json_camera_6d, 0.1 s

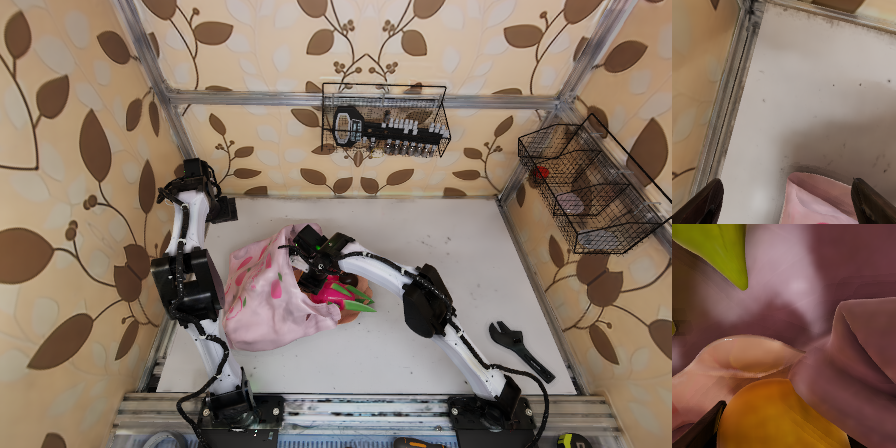R -78 167 981, -32 44 84, 39 -75 54, 71. L -352 -18 953, -12 23 97, 97 -19 16, 86. Camera 917, 1 -63 -77
{"right": {"position": [-0.078, 0.167, 0.981], "rotation": [-0.865, -0.497, -0.073, 0.385, -0.749, 0.538], "gripper": 0.071}, "left": {"position": [-0.352, -0.018, 0.953], "rotation": [-0.217, -0.955, 0.201, 0.969, -0.185, 0.163], "gripper": 0.086}}

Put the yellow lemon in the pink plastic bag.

{"right": {"position": [-0.082, 0.136, 0.952], "rotation": [-0.866, -0.465, -0.185, 0.306, -0.784, 0.540], "gripper": 0.066}, "left": {"position": [-0.352, -0.018, 0.953], "rotation": [-0.216, -0.955, 0.202, 0.969, -0.185, 0.163], "gripper": 0.086}}
